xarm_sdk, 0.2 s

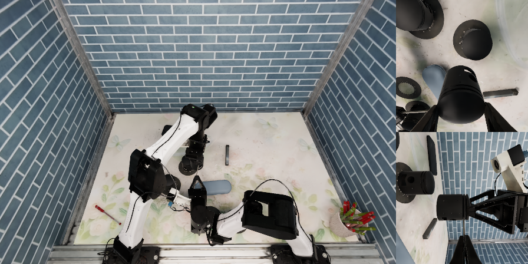R 249 64 141, 100 3 0, 0 2 100, 2. L 344 64 162, 1 0 -100, 97 -22 1, 56. Camera -130 62 889, 64 0 -77, -1 -100 0
right.set_servo_cartesian([248.8, 64.1, 140.5, 90.0, 1.3, 91.8])
right.set_gripper_position(17)
left.set_servo_cartesian([343.7, 64.4, 162.0, 179.6, 0.0, 77.0])
left.set_gripper_position(518)

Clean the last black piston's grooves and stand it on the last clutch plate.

right.set_servo_cartesian([250.6, 63.3, 140.6, 90.0, 1.1, 91.8])
right.set_gripper_position(0)
left.set_servo_cartesian([339.7, 65.9, 161.9, 180.8, 0.2, 77.1])
left.set_gripper_position(139)
